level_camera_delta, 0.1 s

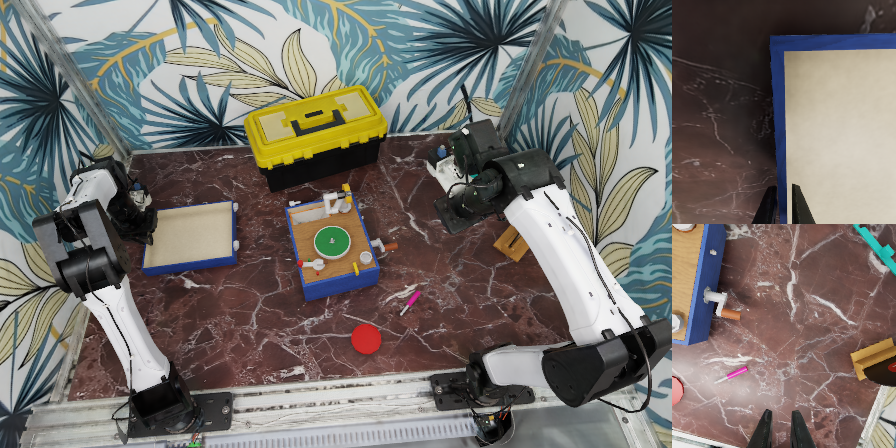R 213 623 425, -5 92 38, 90 -12 43, 15. L -490 851 512, 0 100 -1, 99 0 15, 13. Camera 882, -1 84 55, 100 1 0

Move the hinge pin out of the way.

R486538499495461480517 L514465500502485498499
